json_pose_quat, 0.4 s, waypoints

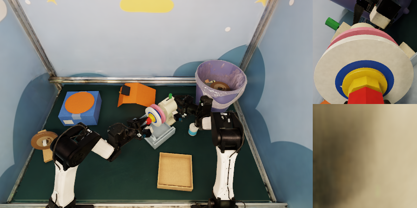R 542 -173 110, 64 76 -12, 9 8 99, 50. L 398 -10 111, 69 -72 -6, -46 -36 -81, 32. Camera -133 -43 882, 64 -2 -76, 0 -100 2
{"right": {"position": [0.542, -0.173, 0.110], "rotation": [0.221, 0.261, 0.703, 0.624], "gripper": 0.050}, "left": {"position": [0.398, -0.010, 0.111], "rotation": [0.048, -0.464, 0.563, -0.682], "gripper": 0.032}}

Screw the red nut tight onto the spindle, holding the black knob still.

{"right": {"position": [0.542, -0.169, 0.110], "rotation": [0.216, 0.255, 0.707, 0.624], "gripper": 0.009}, "left": {"position": [0.398, -0.013, 0.110], "rotation": [0.343, -0.170, 0.708, -0.594], "gripper": 0.000}}
